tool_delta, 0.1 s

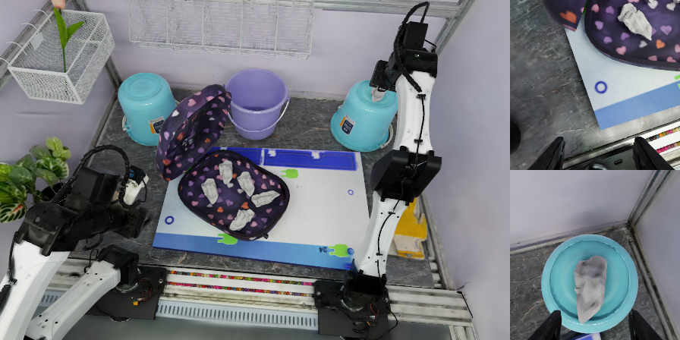R 405 592 685, 25 74 63, 94 -1 -35, 57. L -271 683 297, 21 86 46, 91 0 -41, 57. Camera 865, 2 85 53, 100 -2 0

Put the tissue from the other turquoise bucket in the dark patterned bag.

R500494512502500498501 L500500500500500500501
